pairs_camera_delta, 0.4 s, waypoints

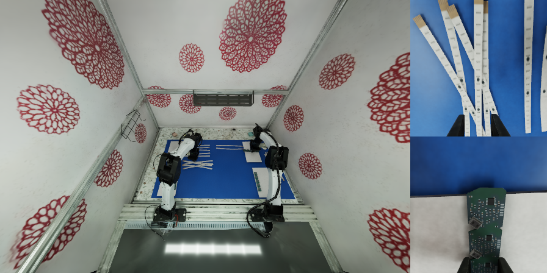R 418 122 1022, -1 63 78, -6 77 -63, 23. L -84 179 905, 0 65 76, 19 -74 64, 24. Camera 881, 0 -65 -76

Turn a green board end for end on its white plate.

R: position x=-2 y=+0 z=+0 rotation rx=+0.0 ry=-0.5 rz=-0.2 grip=-6 | L: position x=+0 y=+0 z=+0 rotation rx=+0.1 ry=+0.2 rz=-0.3 grip=-1
